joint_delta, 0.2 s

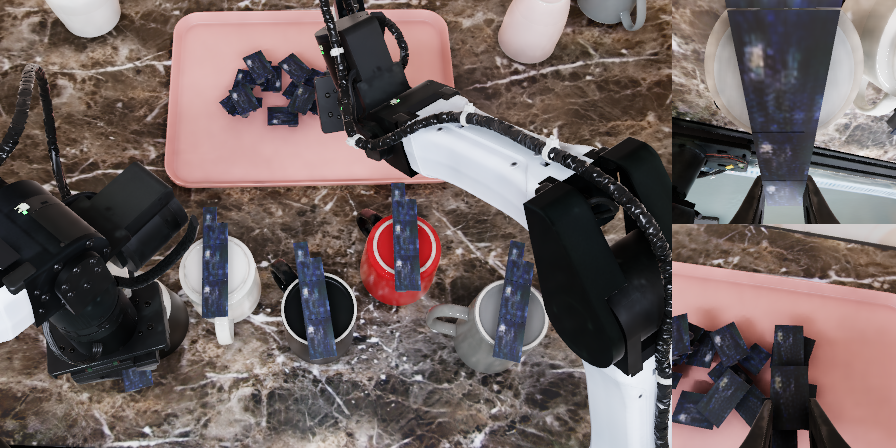R joints 33 123 85 -9 15 15, 486 -32 64, 68 15 -71, 22 -98 1, 26. L joints -38 75 57 -78 8 -53, 127 177 120, -16 -5 -99, 28 -96 0, 26. Camera 5 -9 787, 38 -1 -93, 1 -100 2

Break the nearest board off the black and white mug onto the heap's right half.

R520462442528516519474 L500500500500500500474
